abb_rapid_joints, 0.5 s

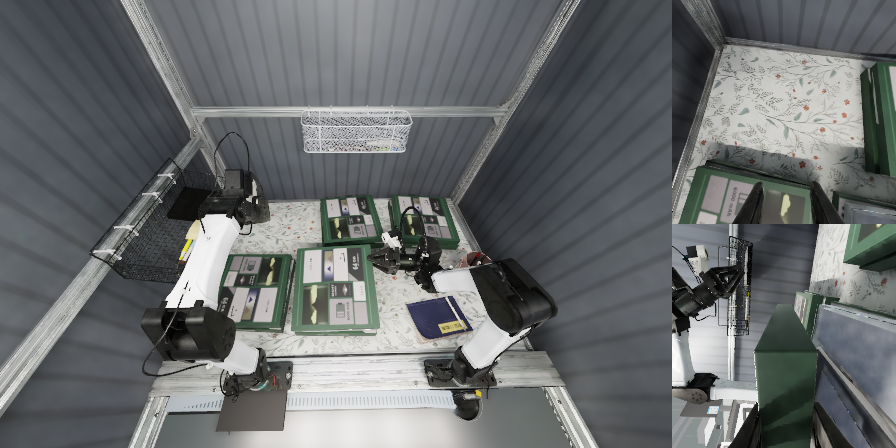R joints 15 103 36 57 -67 72, 312 -55 158, 11 99 -6, 13 -8 -99, 30. L joints 0 92 96 -54 -6 -7, 428 326 275, 63 11 -77, 16 -99 0, 29. Camera -46 68 798, 63 0 -78, -1 -100 -1
T_ROB_R: MoveAbsJ [15.4,102.9,36.2,56.8,-67.4,72.0], vmax, fine, tool0;
T_ROB_R: g_MoveTo 30.4;
T_ROB_L: MoveAbsJ [0.4,92.3,96.1,-53.8,-5.9,-6.9], vmax, fine, tool0;
T_ROB_L: g_MoveTo 29.0;

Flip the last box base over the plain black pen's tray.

T_ROB_R: MoveAbsJ [15.4,103.6,35.8,55.7,-67.2,72.0], vmax, fine, tool0;
T_ROB_R: g_MoveTo 0.0;
T_ROB_L: g_MoveTo 29.7;
